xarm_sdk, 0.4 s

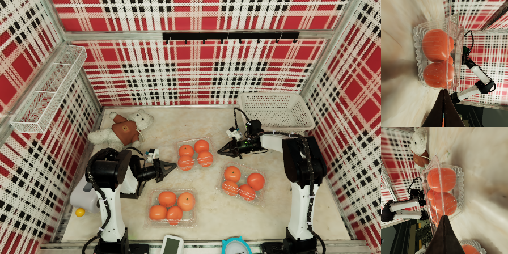R 403 -87 70, 0 91 -41, 0 -41 -91, 0. L 337 129 58, 36 -92 -13, 4 -13 99, 2. Camera -120 55 890, 64 0 -77, -1 -100 0
right.set_servo_cartesian([402.9, -87.3, 69.5, -114.3, 0.1, -0.3])
right.set_gripper_position(1)
left.set_servo_cartesian([336.9, 128.8, 58.4, 97.5, -0.5, 21.3])
left.set_gripper_position(21)

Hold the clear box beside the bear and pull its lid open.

right.set_servo_cartesian([399.7, -82.9, 79.0, -114.1, 4.4, 0.7])
right.set_gripper_position(0)
left.set_servo_cartesian([334.1, 127.8, 52.6, 98.6, 1.2, 21.3])
left.set_gripper_position(0)
